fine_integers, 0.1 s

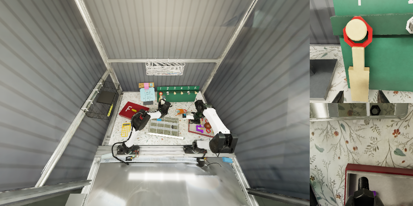R 203 -279 147, 1 17 -98, 99 -16 -2, 21. L 476 -24 129, 97 10 -24, 8 -99 -7, 39. Camera -147 49 897, 61 1 -79, -1 -100 -2
20340,-27863,14685,-22980,-19452,-1858,2119,47580,-2399,12860,-23975,-346,-18648,3853

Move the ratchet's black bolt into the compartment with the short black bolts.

19662,-23066,15040,-22763,-18764,-2904,0,47204,-2277,14267,-23840,-720,-18849,3878
